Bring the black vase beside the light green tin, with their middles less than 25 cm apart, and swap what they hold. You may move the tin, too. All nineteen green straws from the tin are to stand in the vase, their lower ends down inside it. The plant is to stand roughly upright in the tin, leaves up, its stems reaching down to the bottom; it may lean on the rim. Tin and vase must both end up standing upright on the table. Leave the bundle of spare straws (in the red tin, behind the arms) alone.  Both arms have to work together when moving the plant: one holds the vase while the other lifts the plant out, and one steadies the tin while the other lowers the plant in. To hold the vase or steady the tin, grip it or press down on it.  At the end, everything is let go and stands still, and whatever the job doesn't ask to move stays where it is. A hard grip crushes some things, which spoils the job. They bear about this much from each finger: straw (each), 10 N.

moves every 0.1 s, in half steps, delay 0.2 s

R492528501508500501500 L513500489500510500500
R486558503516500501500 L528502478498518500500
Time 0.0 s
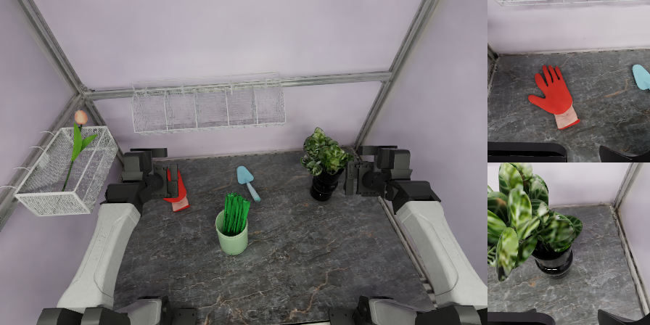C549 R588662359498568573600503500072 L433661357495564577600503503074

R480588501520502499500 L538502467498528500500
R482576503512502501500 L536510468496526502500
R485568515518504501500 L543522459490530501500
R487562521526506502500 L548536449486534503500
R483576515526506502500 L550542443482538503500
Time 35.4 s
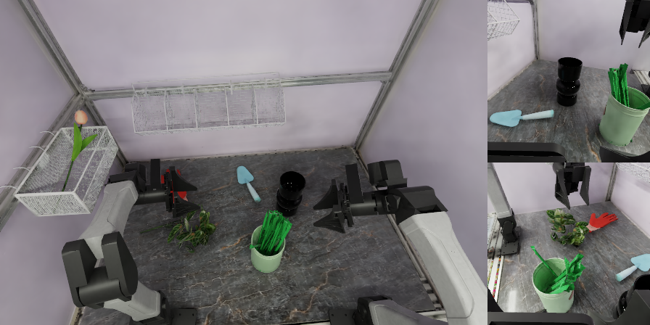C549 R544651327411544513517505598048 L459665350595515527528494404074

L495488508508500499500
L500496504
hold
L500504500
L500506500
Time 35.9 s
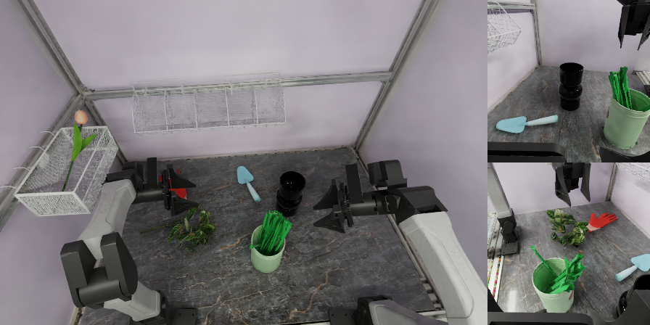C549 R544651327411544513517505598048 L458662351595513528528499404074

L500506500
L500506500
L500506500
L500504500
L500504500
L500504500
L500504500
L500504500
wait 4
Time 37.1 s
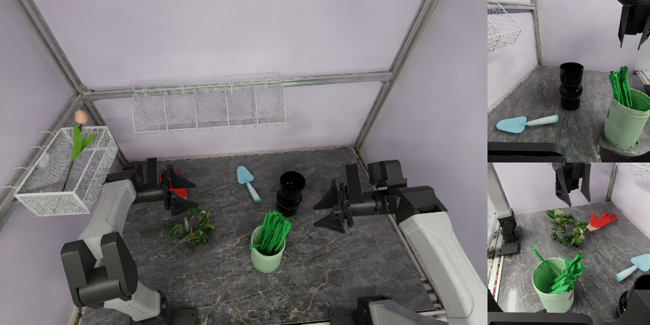C549 R544651327411544513517505598048 L458663352595513528528499404074

R494508502491502511500
R486514503482506525500
R482520505475508536500
R479512511475510542500
R481502517479510543500
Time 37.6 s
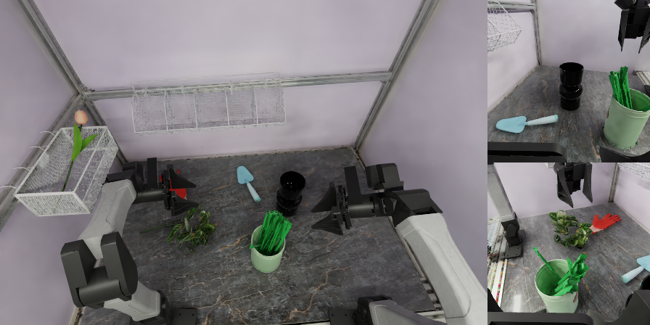C549 R542656326408537510516514598048 L458663351595513528528499404074

R481496519483510543500
R479496521485510541505
R479498521485510539505
R474512524492508532500
R470524526496506524500
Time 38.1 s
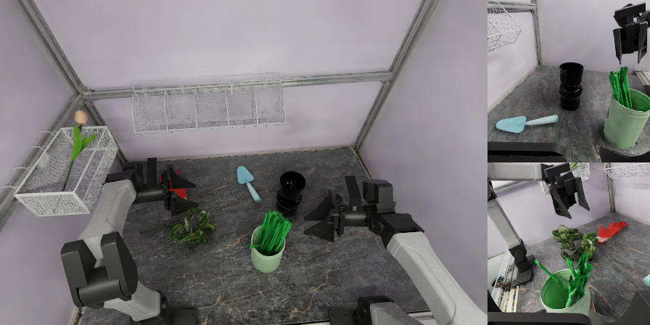C549 R538664326402516512517535592053 L458663351595513528528499404074

R472522524503504516500
R464512528505504510500
R460502531506506506500
R456496531506508504500
R458496531504510502500
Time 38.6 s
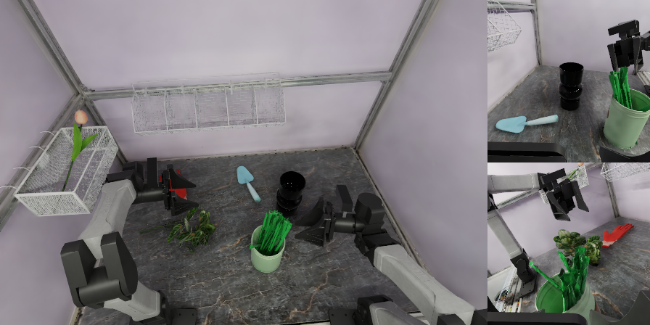C549 R533671326401507511513540591053 L458663351595513528528499404074

R464498532500512502500
R468500530498512502500
R474500530498512500500
R484496527498512500500
R486496525498510500500
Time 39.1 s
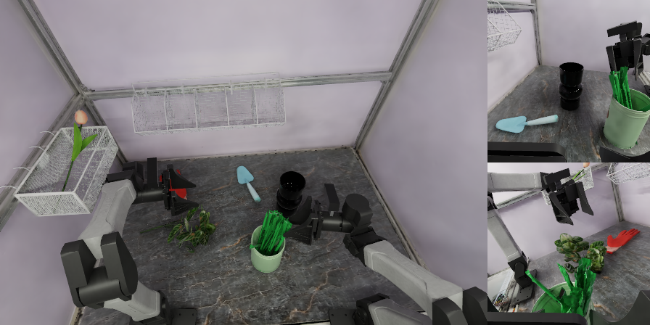C549 R524671328401506510512538592053 L458663351595513528528499404074

R484494525498510502500
R480492525498508502500
R478492525498508502500
R482490527500508502500
R486488527500508502500
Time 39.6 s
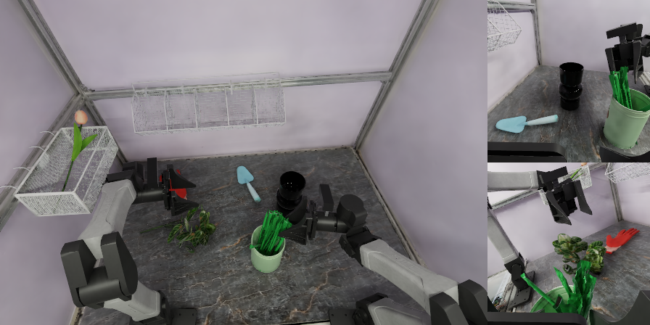C549 R522672328401506511513539591053 L458663351595513528528499404074

R492486526502508502500
R494484524502508502500
R494482524502506502500
R495484522500506502500
R495486518
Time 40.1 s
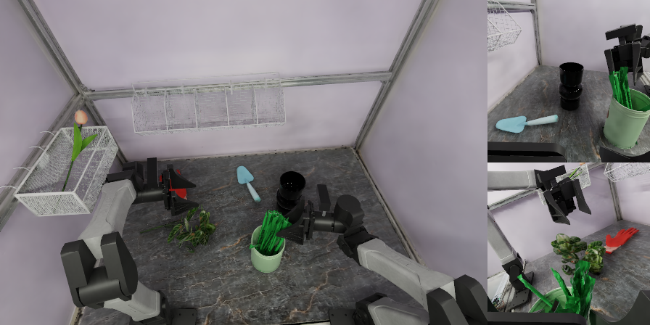C549 R521672329401506512514539591053 L458663351595513528528499404074

R497490512
R500496506
hold
hold
hold
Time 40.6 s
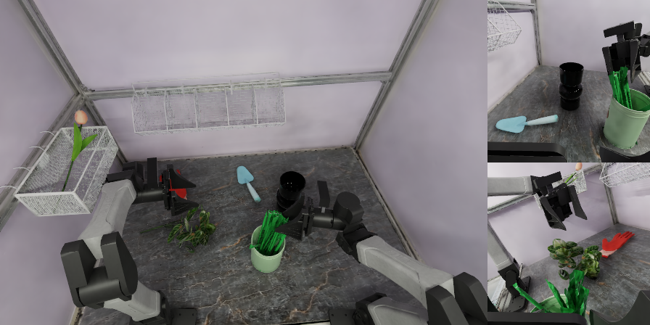C549 R520670332401506514515539591053 L458663351595513528528499404074

R500500500500500500460
R500500500500500500460
R500500500500500500473
R500500500500500500494
R500512496
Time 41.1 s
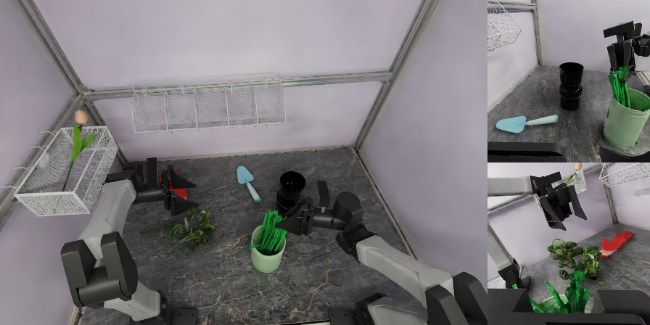C549 R520669332401504515515538591011 L458663351595513528528499404074

R500512496
R500512496
R500510496
R500510496
R500510496
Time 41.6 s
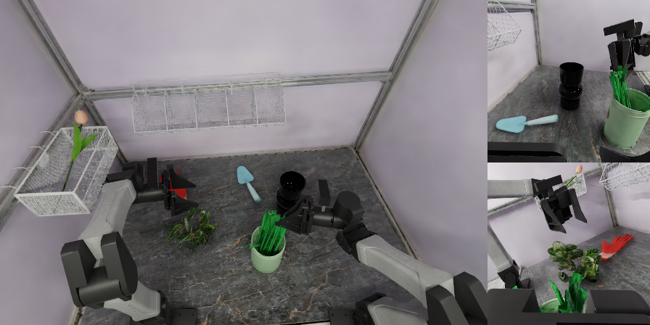C549 R520669332401504515515538591012 L458663351595513528528499404074

R500510496
R500510496
R500510496
R502510496
R502510496
R502510496
R502508496
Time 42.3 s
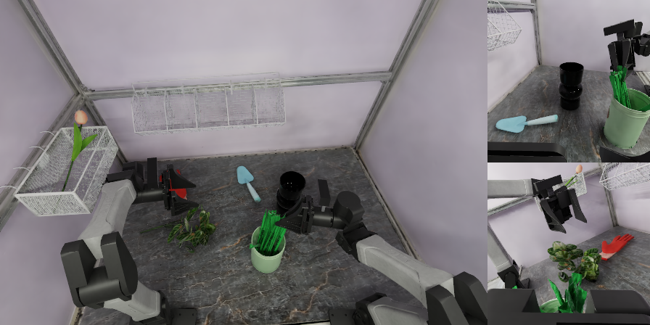C549 R520669332401505515515538591012 L458663351595513528528499404074

R500506498
hold
hold
hold
hold
